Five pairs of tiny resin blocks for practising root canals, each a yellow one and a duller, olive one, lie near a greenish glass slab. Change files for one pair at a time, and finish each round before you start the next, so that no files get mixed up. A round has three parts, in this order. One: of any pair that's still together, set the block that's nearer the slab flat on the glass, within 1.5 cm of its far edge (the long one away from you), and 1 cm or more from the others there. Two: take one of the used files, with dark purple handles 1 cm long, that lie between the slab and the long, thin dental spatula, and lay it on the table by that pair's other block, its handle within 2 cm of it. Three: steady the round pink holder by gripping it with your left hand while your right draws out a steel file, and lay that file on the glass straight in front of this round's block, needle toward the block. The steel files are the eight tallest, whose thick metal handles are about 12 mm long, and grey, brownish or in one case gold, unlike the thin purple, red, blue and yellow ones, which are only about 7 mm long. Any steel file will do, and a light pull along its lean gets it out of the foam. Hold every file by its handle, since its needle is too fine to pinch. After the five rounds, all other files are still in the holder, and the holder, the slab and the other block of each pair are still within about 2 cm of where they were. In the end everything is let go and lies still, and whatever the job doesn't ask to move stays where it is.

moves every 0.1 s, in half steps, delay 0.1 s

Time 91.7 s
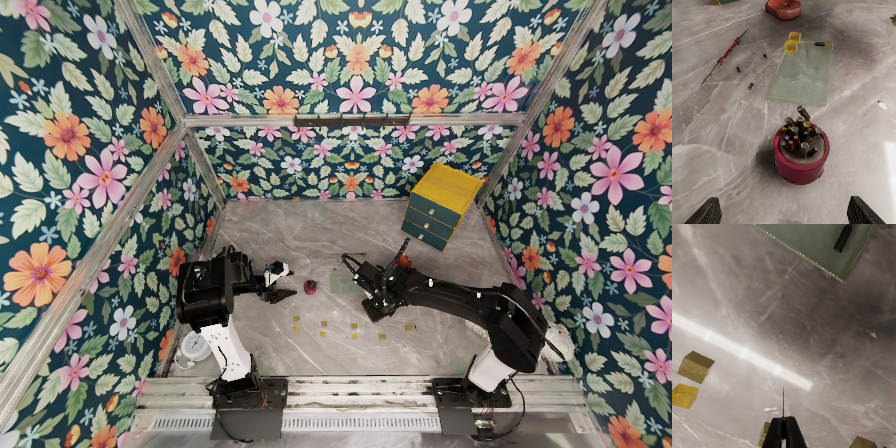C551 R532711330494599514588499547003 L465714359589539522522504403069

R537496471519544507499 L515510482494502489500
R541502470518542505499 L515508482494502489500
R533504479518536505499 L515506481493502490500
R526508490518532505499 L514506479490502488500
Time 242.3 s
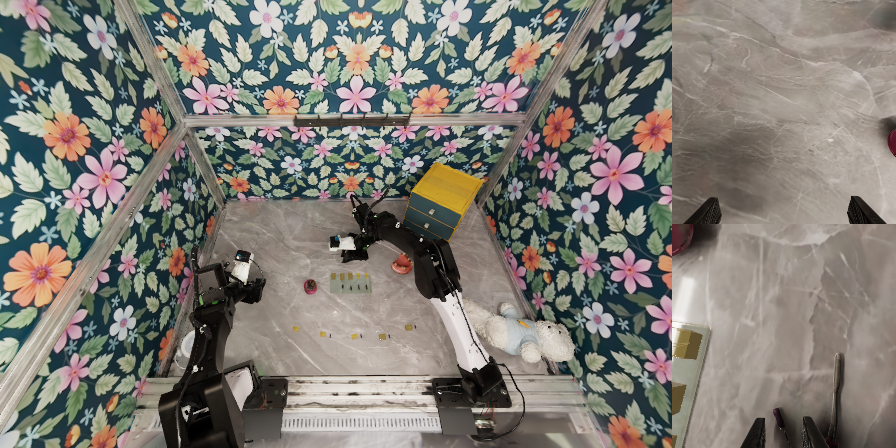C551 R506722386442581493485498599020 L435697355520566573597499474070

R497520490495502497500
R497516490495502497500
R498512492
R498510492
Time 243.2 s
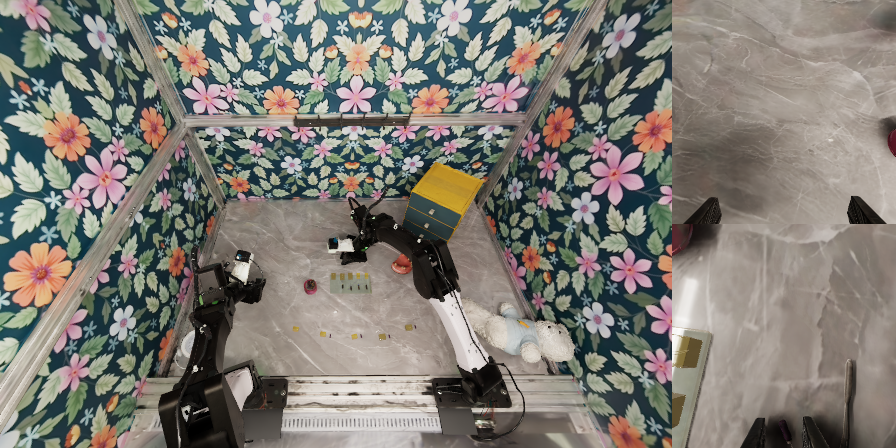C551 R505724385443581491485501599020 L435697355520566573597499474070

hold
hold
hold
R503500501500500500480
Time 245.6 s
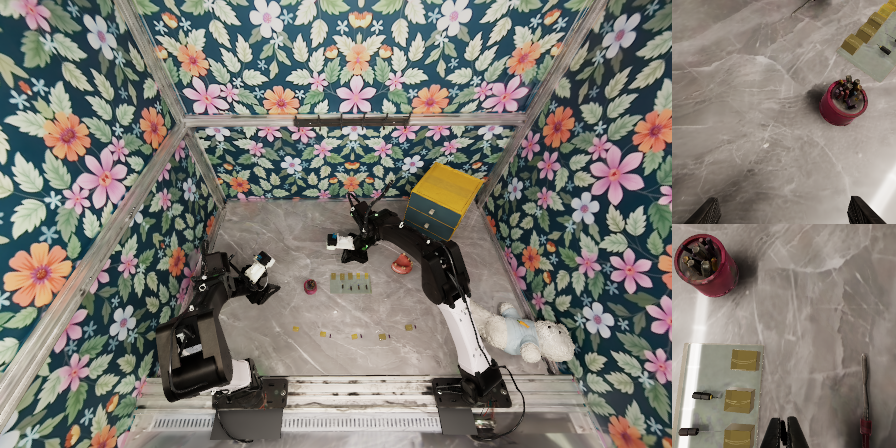C551 R505710373446584493500508600004 L449705356561566544563493423070

R459448471517560507498 L559510487516554472500
R460450481518564509498 L558510490519552469500
R462446485518566511498 L556510492522548464500
R463442482518566511498 L555510495525546460500
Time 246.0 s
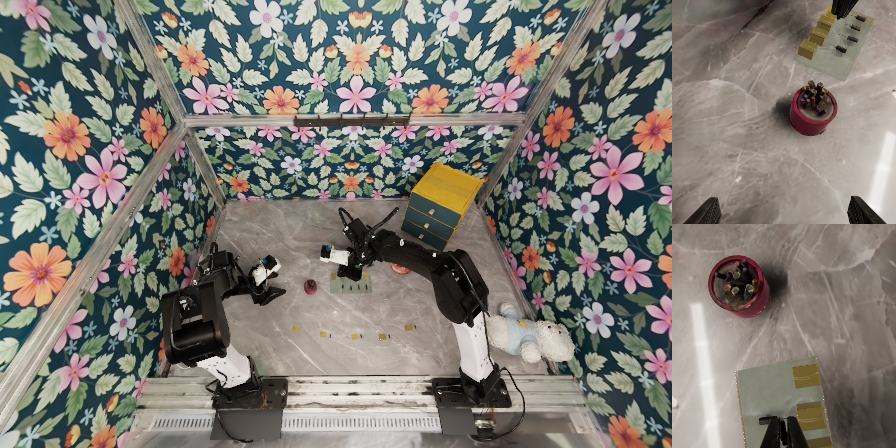C551 R501711362450586507524506597004 L456710356577556531542493409070

R460440479521566512498 L563514499526538462500
R459442477519566513498 L570516501524532465500
R455446472519566513498 L559510500519522473500
R451448472517568513498 L542508499512514479500
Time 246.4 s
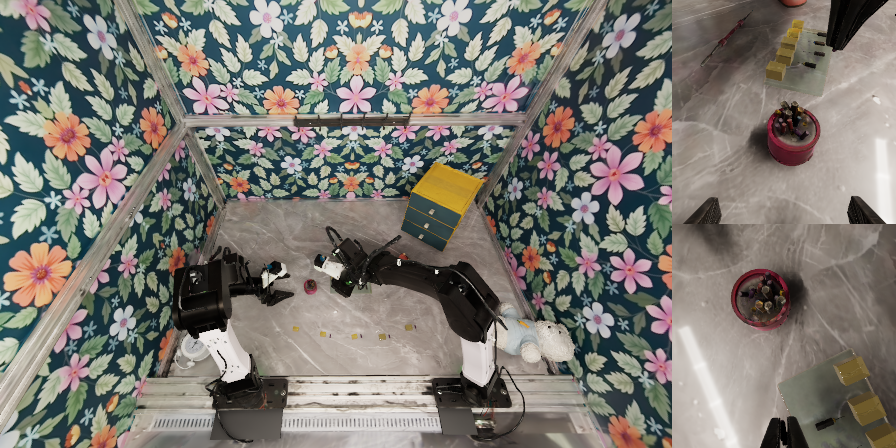C551 R496711353455587521545502589004 L463714357587544522526498403070

R448452468516570512498 L524508496505508484500
R449452466516570512498 L517510493502506487500
R449454466516570512498 L515510489498504488500
R450458468514572510498 L513504488496504489500
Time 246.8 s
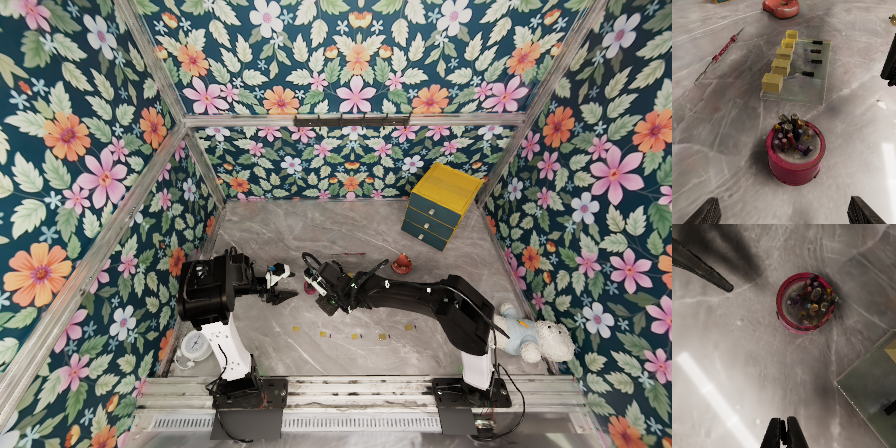C551 R487709340463586536569499573004 L465716358590539522522503403070

R449468466513572508498 L512500486494502489500
R456480462510572505498 L513502483493502490500
R464492459509570503498 L513502483491502490500
R471494463511566503498 L513502481491502490500
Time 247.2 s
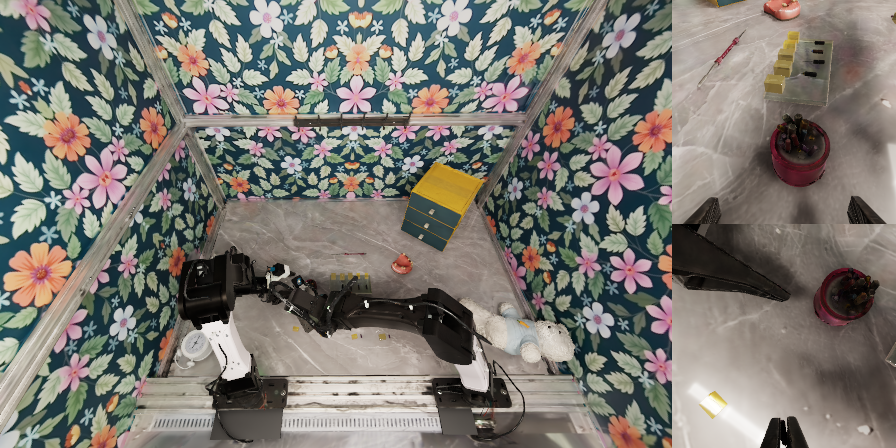C551 R476709330474585546586498551004 L466716359590538522522505403070

R484492478511556503498 L512502484491502492500
R498500492511544503498 L508502487492502494500
R503504503512534505498 L504500492492500496500
R499506509512526505498 L503500495
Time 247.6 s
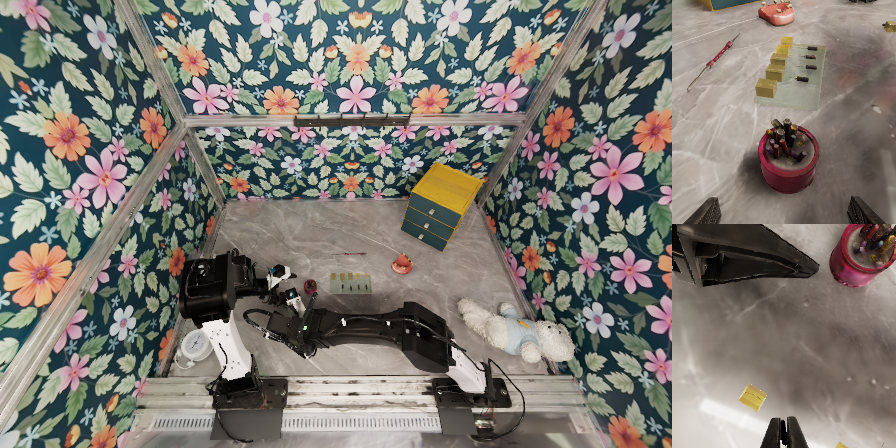C551 R474714324485585550594497533004 L467716357591535520521501402070

R493502511513520506498
R488496510513514506498
R488490508513510508498
R487488511513508508498
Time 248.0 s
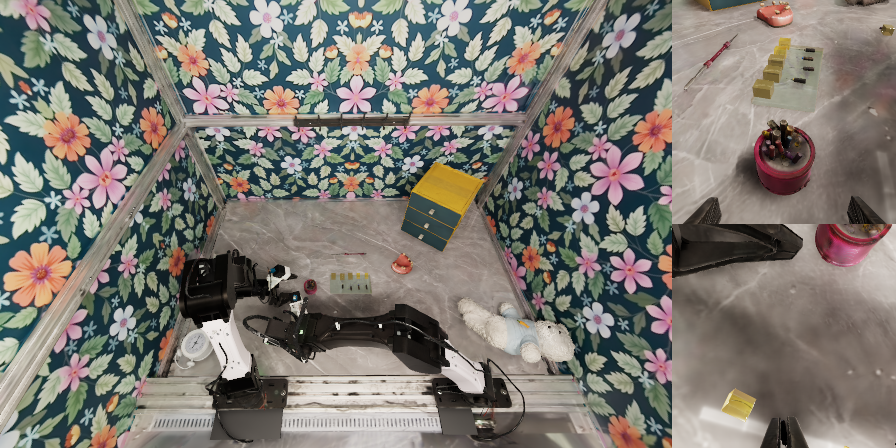C551 R474718324489585551596496527004 L467716357592535520521500402070

R487490512513508508498
R487496512513506506498
R488500510512506505498
R490496509512506505498
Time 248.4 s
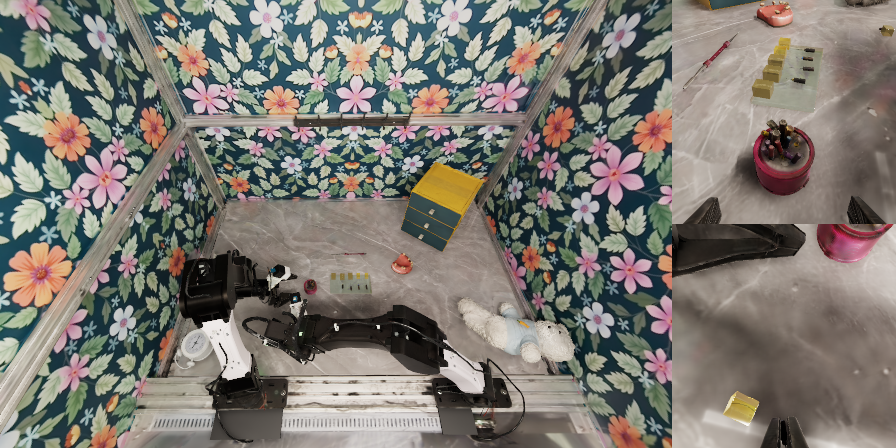C551 R474719324489585552597497525004 L467716356592535520521499402070

R490488509512504505498
R491480511513504506498
R492478513513504506498
R492478513513504506498
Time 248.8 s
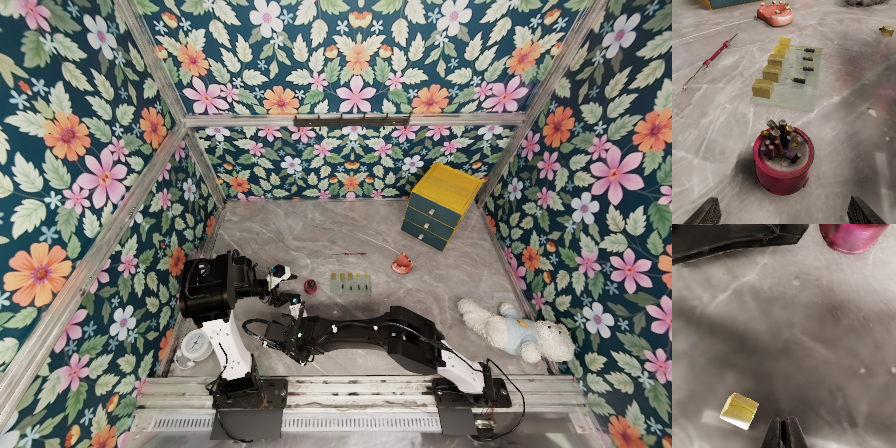C551 R473721324489585552597497525004 L467716356592535520521499402070

R494480513512504505498
R493482511512504505498
R494484506508502504498
R495486504505502503498
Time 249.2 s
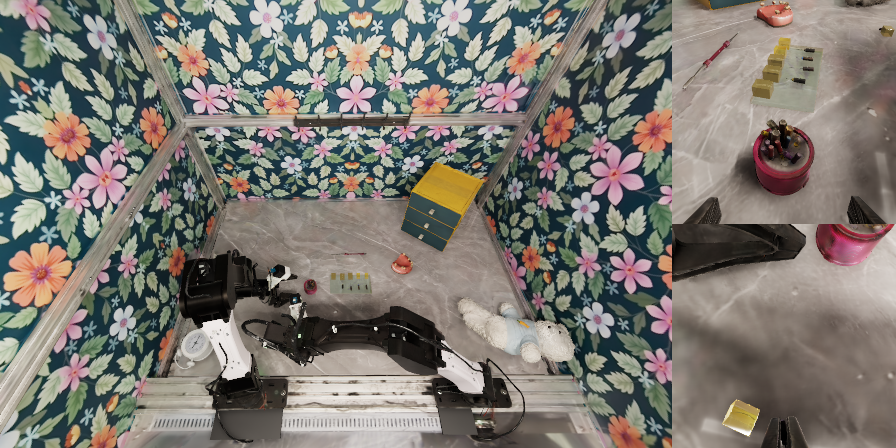C551 R473720325489582556597497524004 L467716356592535520521499402070

R497490503
R497492503
R496492501
R496494499
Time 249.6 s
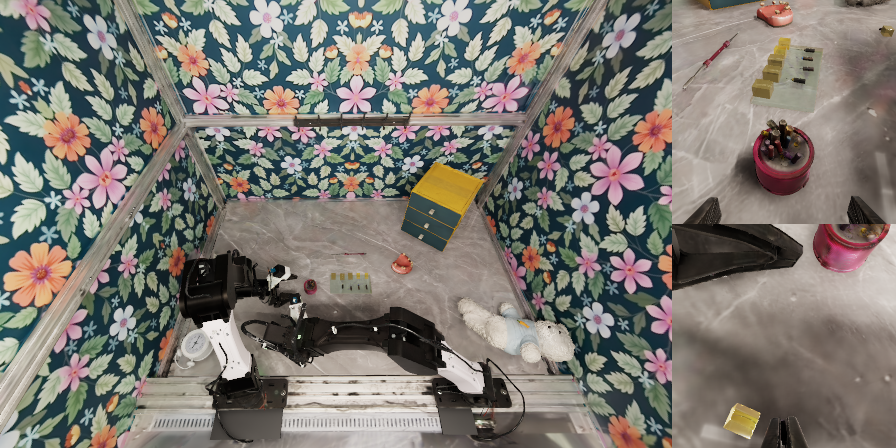C551 R473719325489581557597497523004 L467716356592535520521499402070

R498494501
hold
hold
hold
